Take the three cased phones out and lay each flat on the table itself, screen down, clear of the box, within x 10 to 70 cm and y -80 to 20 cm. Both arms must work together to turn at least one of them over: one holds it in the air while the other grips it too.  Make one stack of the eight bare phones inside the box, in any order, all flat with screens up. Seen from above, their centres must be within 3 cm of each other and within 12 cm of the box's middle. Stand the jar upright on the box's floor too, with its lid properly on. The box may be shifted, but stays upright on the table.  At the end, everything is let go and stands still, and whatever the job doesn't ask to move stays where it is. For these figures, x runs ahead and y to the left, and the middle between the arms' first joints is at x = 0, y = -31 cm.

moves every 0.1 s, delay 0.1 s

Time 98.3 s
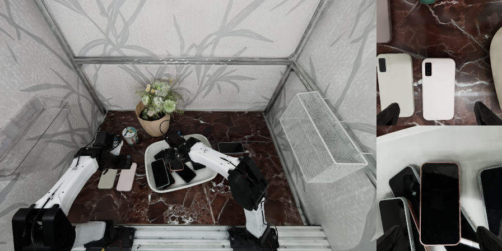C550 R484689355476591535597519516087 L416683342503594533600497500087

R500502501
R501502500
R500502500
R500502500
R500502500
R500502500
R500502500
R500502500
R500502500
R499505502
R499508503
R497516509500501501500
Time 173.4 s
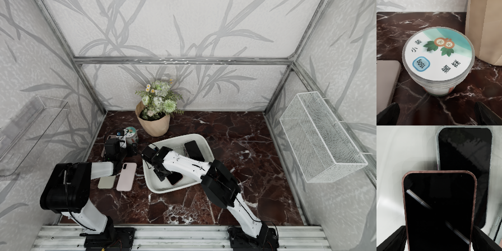C550 R475699343505596529580479556072 L412697380499554584600499502088

R508441502499504502490
R528453512495508504490
R547463523492512505490
R563473535491515508490
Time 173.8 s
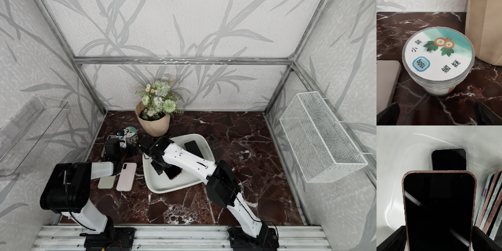C550 R478687347504597525583482553072 L412697380499554584600499502088

R567470540492516511490
R557472535495512514490
R543476530498509515490
R527487519500504513490
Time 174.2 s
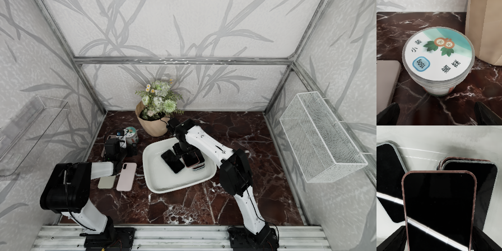C550 R501686360504599515593490536072 L412697380499554584600499502088

R513494513502500511490
R499494507504498509490
R493491504505498508490
R492490501504498507490
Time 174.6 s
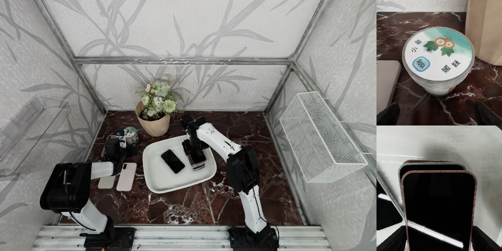C550 R508690364500599513594496533072 L412697380499554584600499502088

R493489499503498506490
R495488496502498505490
R495487496501499505490
R496487496501499504490
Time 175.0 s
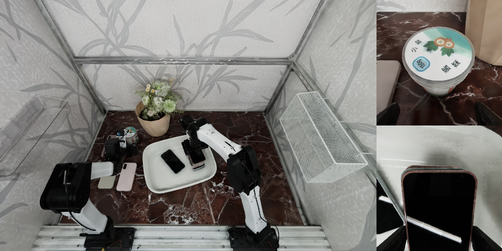C550 R508690365498599516594497534072 L412697380499554584600499502088

R496487496501499504490
R496487496501499504490
R497488497501499503490
R498488500
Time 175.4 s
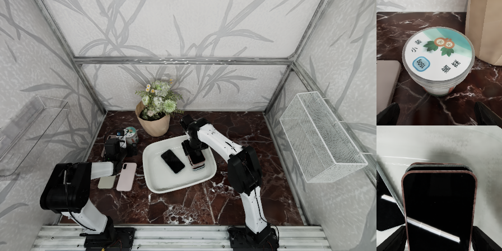C550 R507690364495599514594500535072 L412697380499554584600499502088

R499490502
R500492503
R500495503
R500496504
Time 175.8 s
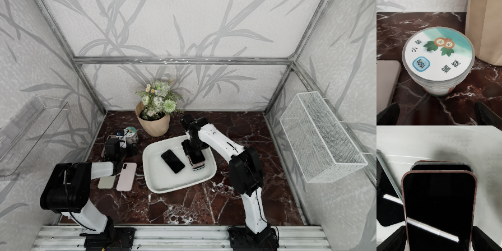C550 R507688364494599514594500535072 L412697380499554584600499502088

R499497504
R499497503
R499498502
hold
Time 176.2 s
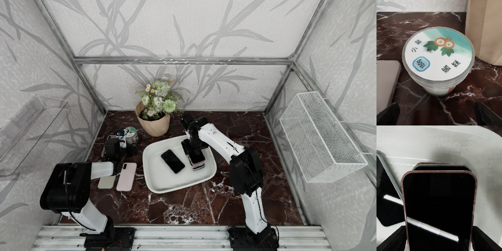C550 R507687364494599515594500535072 L412697380499554584600499502088

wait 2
R500502502500500500490
R499505502499500501490
R498507501
R498510501
R498512501
R498515500
R499515499
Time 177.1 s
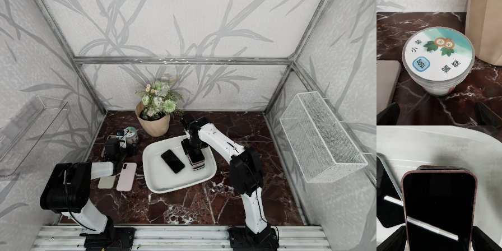C550 R506687365493598517594501535072 L412697380499554584600499502088

R501515497497500499490
R501514497497500499490
R501514497497500499490
R501514497497500499490
R501514497497500499490
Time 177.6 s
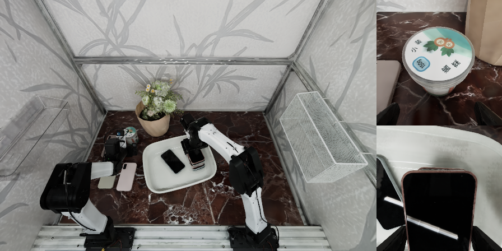C550 R506688365493598517594501535072 L412697380499554584600499502088

R501513497497500499517
R501511498497500499517
R500509499498500499513
R501508498
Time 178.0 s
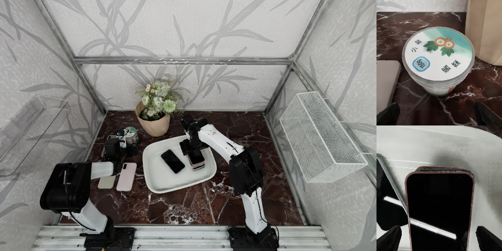C550 R506689365493598517594501535087 L412697380499554584600499502088

R501508498
R501508497
R501502498
R501494498
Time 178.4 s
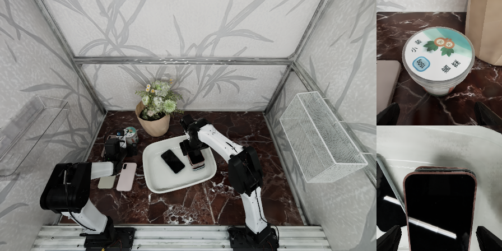C550 R506690365493599516594501535087 L412697380499554584600499502088

R501478498
R500463500
R499451500
R501447498
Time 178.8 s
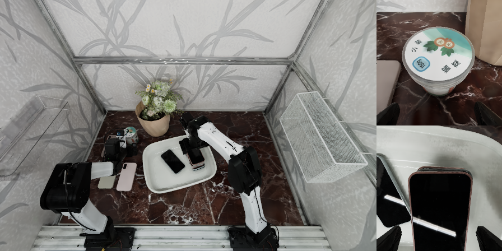C550 R505685366493598516594501535087 L412697380499554584600499502088

R488459492502497500500
R474472487504493500500
R456499484508490501500
R438516485512488503500
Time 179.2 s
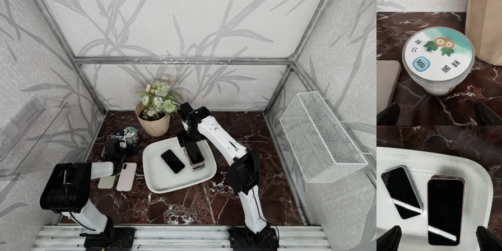C550 R501672366489597520592502538087 L412697380499554584600499502088

R434530492515488506500
R436530501518490509500
R448524512519493511500
R456519517519495511500
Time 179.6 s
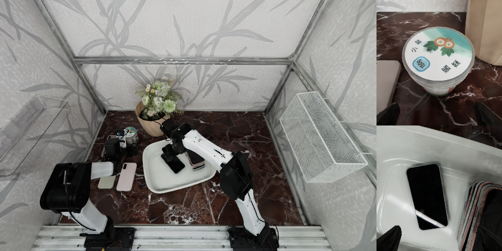C550 R481687358483595525585501553087 L412697380499554584600499502088

R468511517516497509500
R476506516513498507500
R483499513510499505500
R488496509508499504500
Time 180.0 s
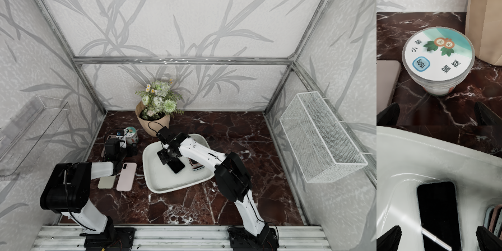C550 R475692361477592533583501555087 L412697380499554584600499502088

R492495506506500502500
R494495504505500501500
R495493503504500501500
R495494503504500501500
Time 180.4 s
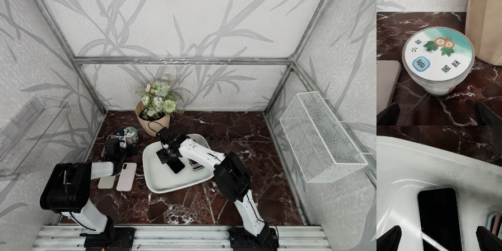C550 R474693363475590536583501556087 L412697380499554584600499502088

R496495502503500501500
R497495501
R499496501
R500497501
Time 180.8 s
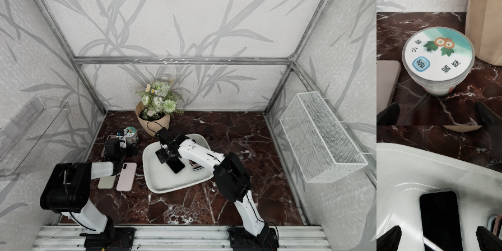C550 R473692363474589538583500556087 L412697380499554584600499502088

R500497501
R500497500
R500497500
R500497500
R500497500
R500497500
R500497500
R500497500
R500497500
R499501501
R499504503
R496513507501501501500
R494522510
R494531512501501502500
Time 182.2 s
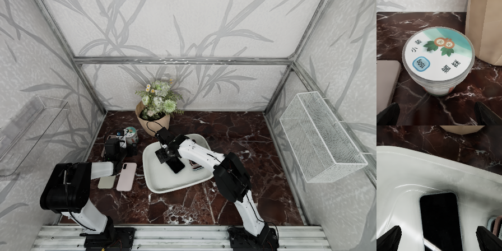C550 R472692364473588539583500556087 L412697379499554584600499502088

R495541512
R498540509
R498535506
R500524504
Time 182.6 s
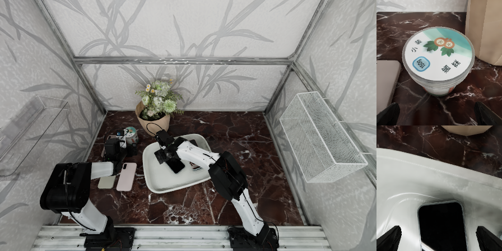C550 R470698366472587540583501556087 L412697379499554584600499502088

R501518503
R502517502
R503518501
R504518501
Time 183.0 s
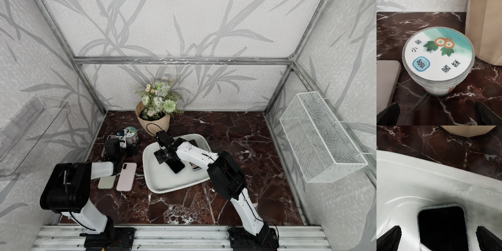C550 R469699367471586541583501556087 L412697379499554584600499502088

R504517500498501498500
R504512500
R501505500
hold
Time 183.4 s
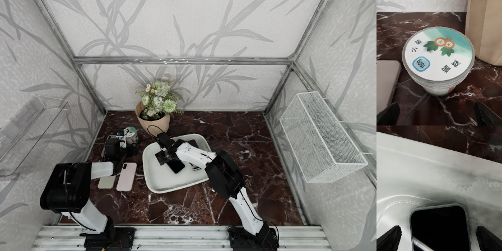C550 R470704366473588539583501555087 L412697379499554584600499502088

R499498501
hold
hold
hold
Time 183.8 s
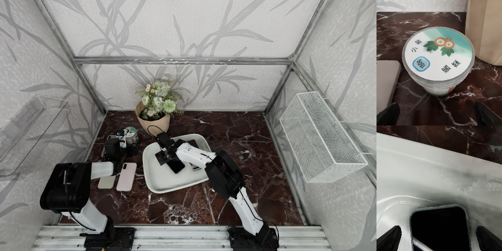C550 R470704367473588540583501555087 L412697379499554584600499502088

hold
R500500501
R500502501
R499505502
R499507502
R499509502
R499508501
R500505501
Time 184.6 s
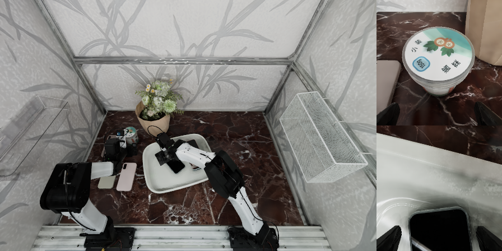C550 R469705367473588540583501555087 L412697379499555584600499502088

R500503501
R500503500
R500503500
R500503500
R501503500
R501503500
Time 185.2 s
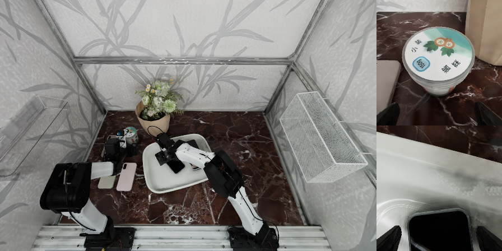C550 R469706367473588540583501555087 L412697379499555584600499502088

R500501500499500500469
R500501500499500500469
R500500500499500500482
R500500500500500500482
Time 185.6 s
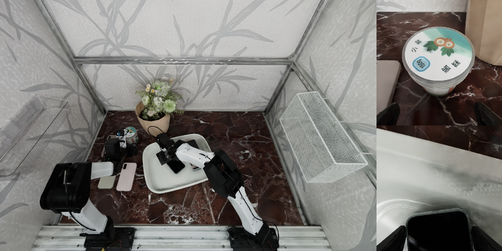C550 R469706367473588540583501555075 L412697379499555584600499502088

R500500500500500500482
R500496500
R500493499
R499482499
R499472499
R498456500
R495443502
R496440501502500502490
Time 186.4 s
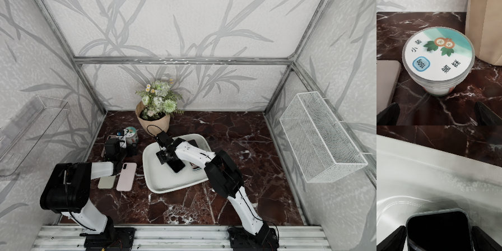C550 R469701367475589538583500555075 L412697379499555584600499502088

R497441499
R500452497
R501460495
R501468495
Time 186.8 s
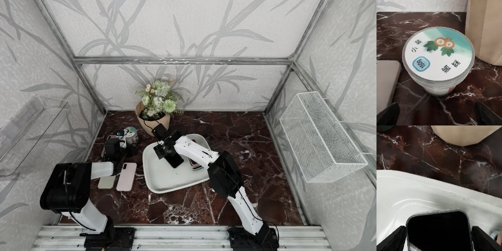C550 R469691368475589538583500555075 L412697379499555584600499502088

R500472496502500503490
R498472499503500504490
R496471500504500504490
R496471500504500504490
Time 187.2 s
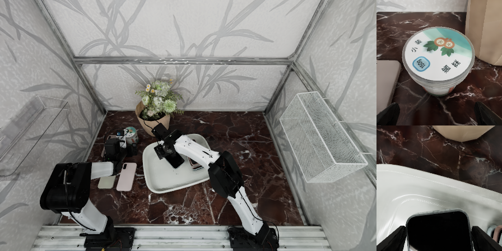C550 R470692367477590536583499555075 L412697379499555584600499502088

R496471500504500505490
R496472501504500505490
R497475501504500504490
R497481501503500503490
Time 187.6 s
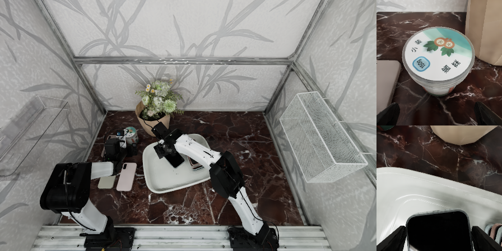C550 R469687368475589538584500555075 L412697379499555584600499502088

R499490501
hold
R501505499
R501505500
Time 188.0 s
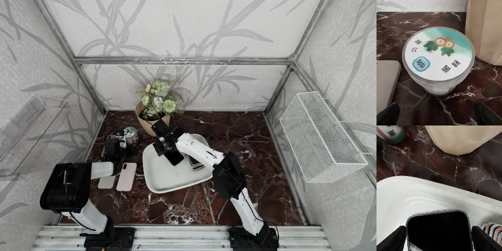C550 R469683368473587540584501555075 L412697379499555584600499502088

R501505500
R501505500
R501505500
R500505500
R500505500
R500504500
R500504500
R500499500
R500494500
R512487503498504499490
R522482507497509498490
R544487512495516496490
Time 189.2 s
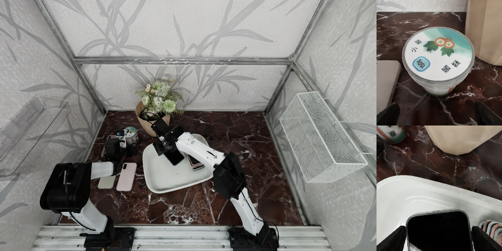C550 R470681368474588539584501554075 L412697379499555584600499502088

R564491517494521495490
R576499519494524494490
R578501516494524494490
R560505510496518496490
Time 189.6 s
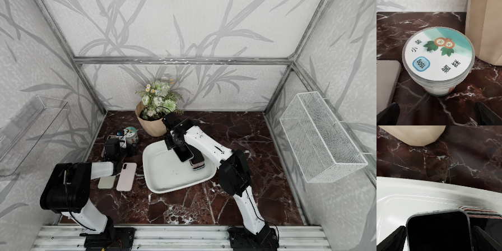C550 R487681373485592537593500536075 L412697379499555584600499502088

R543510506498512498490
R524512501499506499490
R508510500
R500501502503501501490
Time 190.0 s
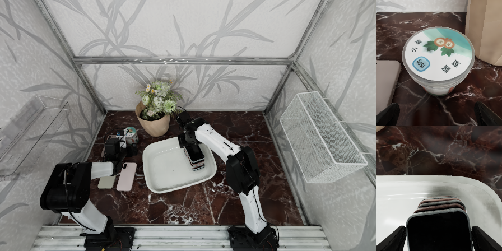C550 R502687375495594533597497523075 L412697379499555584600499502088

R499495503503500502490
R500494502503500501490
R501494500
R501494500
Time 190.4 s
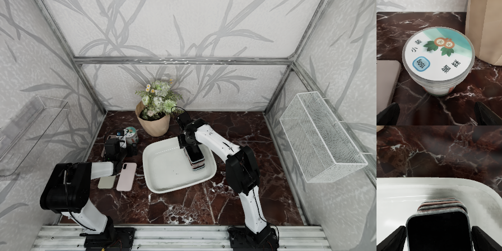C550 R502688376494594535597498523075 L412697379499555584600499502088

R501494499
R501493500
R501495500
R500497500
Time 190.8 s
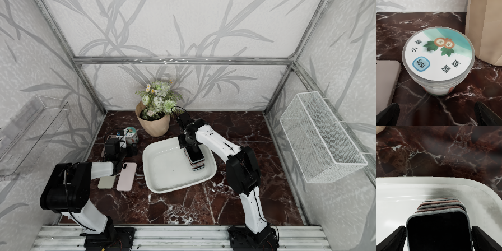C550 R502686376493593536597498523075 L412697379499555584600499502088

hold
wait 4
R499504500 L500501503
R499507500 L501502506
R499509500 L501505514
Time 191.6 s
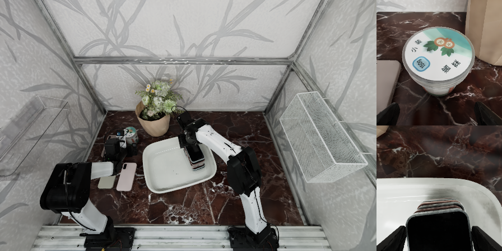C550 R502686376493593537597498523075 L412697379499555584600499502088

R499511500 L502506522
R499508501 L502507527
R498505501 L501506529
R499504500 L500506529
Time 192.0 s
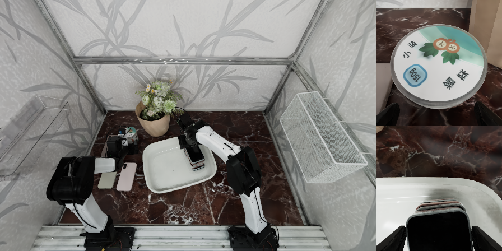C550 R502688376493593537597498522075 L412701386499556583600499502088

R499504500 L500506528
R499504500 L500503523
R499504499 L501502518
R499504499 L501499512
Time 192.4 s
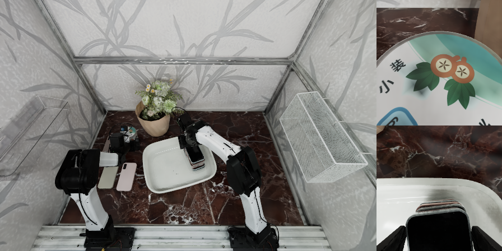C550 R502688376493593537597498522075 L412704392499556583600499502088

R499504499 L501497508
R499504499499500500514 L501497506
R500503499499500500514 L501497505
R500503500499500500512 L501497506
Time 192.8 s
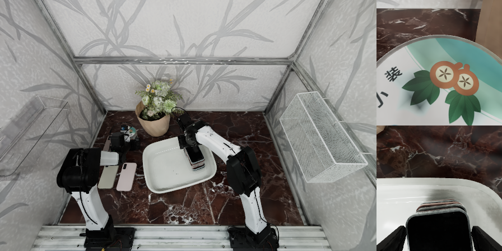C550 R502688376493593537597498523087 L412705393499556583600499502088

R500504499 L501497505
R500504499 L501497505
R500504499 L501498503
R500498499 L501499502
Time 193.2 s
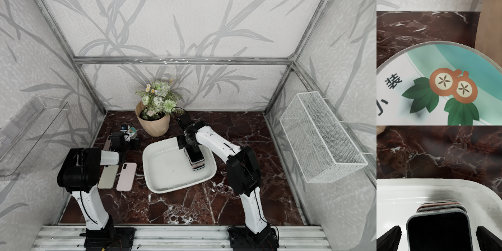C550 R502688376493592537597498523087 L412704394499555584600499502088

R500493499
R500479499 L500501500500499500469
R500465500 L500501500500500500469
R507457496499501500500 L500501499500500500481
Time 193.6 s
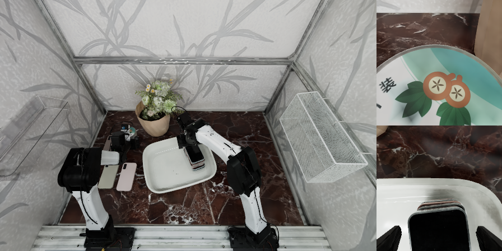C550 R502685376493592538597498523087 L412704394498554584600499503076

R517458490496502498500 L500501499499500500481
R540470476493504497500 L500501499499500500481
R559471468493506497500
R574474462494508498500
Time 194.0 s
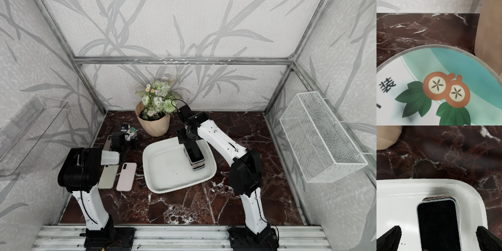C550 R505674374494593536598498521087 L412704394498554584600499503076

R578474463495508499500
R575480464496507500500 L500496499
R571487463495505500500 L500492499
R570493462494504500500 L500480499
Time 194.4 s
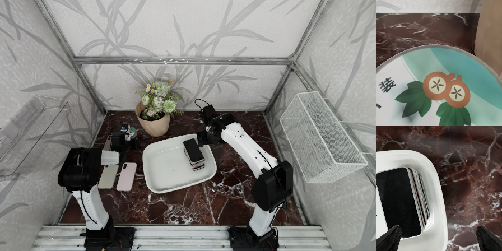C550 R533667361499595532600497509087 L412704395498555584600499503076

R569494462494504500500 L500468499
R567496463495503501500 L500455498
R565498462495503501500 L500443501
R554502466495501502500 L501436501505501500490
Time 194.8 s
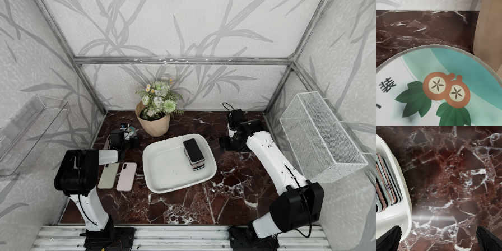C550 R553666352502596529600497501087 L412700393498558581600499503076

R544505470495500502500 L503436498505502500490
R527508479496498502500 L517441485503505500490
R516509484497498502500 L530443475502509500490
R506505490498497502500 L550451466502512500490
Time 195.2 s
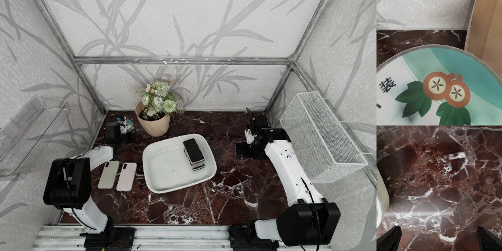C550 R568667344503597525600498496087 L414684392499557582600499501076

R501501495500497502500 L561460461502514500490
R500498498 L567479457501514500490
R500498498 L566494456499513500490
R500498497 L563505459499511500490
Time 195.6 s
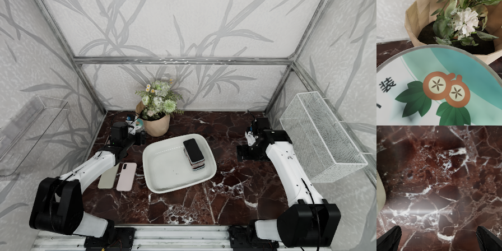C550 R569669343502597524600498499087 L438672379516555582598499482076

R500497497 L562506462500510500490
R500498497 L561510467502509499490
R500499498 L559512472504508498490
L552519481505504498490
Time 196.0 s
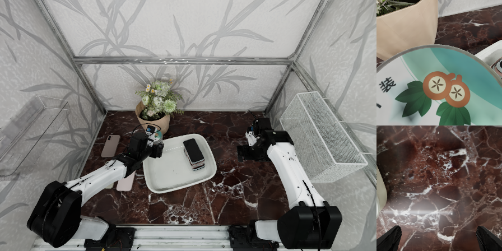C550 R569668342501597525600499499087 L459678368526559576595500468076

L547527490506502497490
L531532499506498497490
L518530505506496497490
L508521509507496496490
